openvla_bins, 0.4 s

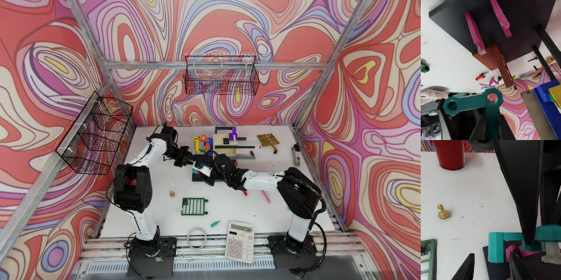R -60 165 862, -82 6 57, 27 -83 48, 35. L -79 114 862, 72 44 54, 30 -90 32, 11. Camera 890, 1 -64 -77

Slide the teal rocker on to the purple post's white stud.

129 128 128 128 128 128 100 128 128 128 128 128 128 0
